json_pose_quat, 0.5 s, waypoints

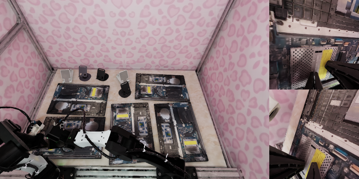R 159 351 28, 17 71 -68, 35 -69 -63, 0. L 140 385 29, 10 -38 -92, 14 -91 39, 0. Camera -139 -80 882, 62 -2 -79, -1 -100 2
{"right": {"position": [0.159, 0.351, 0.028], "rotation": [0.372, -0.906, -0.132, -0.151], "gripper": 0.000}, "left": {"position": [0.140, 0.385, 0.029], "rotation": [0.195, 0.977, 0.078, 0.034], "gripper": 0.000}}

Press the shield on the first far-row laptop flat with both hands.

{"right": {"position": [0.201, 0.289, 0.097], "rotation": [0.369, -0.915, -0.084, -0.137]}, "left": {"position": [0.168, 0.357, 0.103], "rotation": [0.196, 0.975, 0.073, 0.074]}}
